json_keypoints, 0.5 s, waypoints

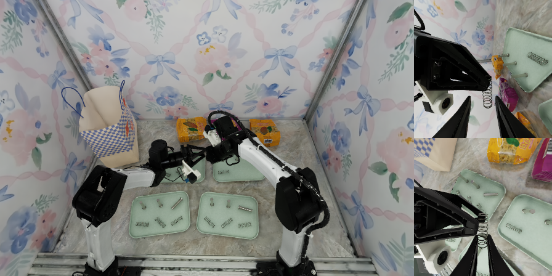R 392 -56 165, 29 48 -83, 48 -82 -31, 16. L 415 -28 165, 30 -95 -10, 5 12 -99, 41. Camera -103 -56 878, 64 1 -76, -3 -100 -3
{"right": {"points": [357.3, -113.6, 264.4, 383.0, -41.5, 170.3, 400.2, -71.3, 159.1]}, "left": {"points": [379.7, 86.5, 177.0, 416.9, -24.0, 135.3, 413.6, -31.1, 195.5]}}

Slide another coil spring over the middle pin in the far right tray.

{"right": {"points": [357.5, -112.8, 262.0, 385.9, -47.7, 164.8, 395.5, -64.1, 158.6]}, "left": {"points": [383.2, 81.7, 166.2, 419.7, -28.2, 122.1, 418.9, -35.7, 183.6]}}
